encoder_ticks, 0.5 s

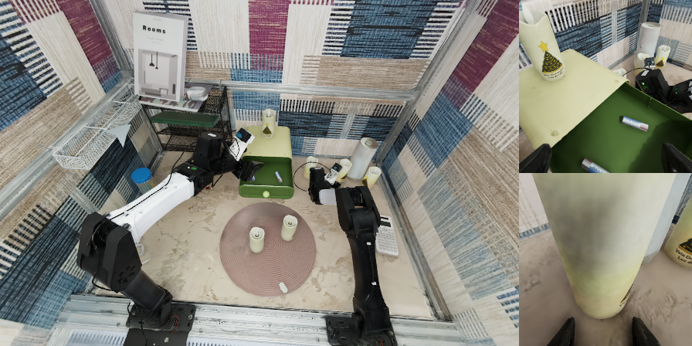R joints 10 142 90 19 51 27, 586 -324 13, 65 -67 -35, -71 -71 3, 47. L joints -23 91 77 -8 21 12, 435 59 290, 66 -67 -35, -72 -69 -5, 86. Camera -99 6 817, 66 3 -75, 7 -100 1
2164,3662,3067,2262,2633,2357,47,1782,3078,2929,1955,2284,2186,86

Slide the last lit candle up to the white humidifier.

2191,3489,2756,2545,2290,2140,72,1762,3311,3187,2034,2053,2061,87
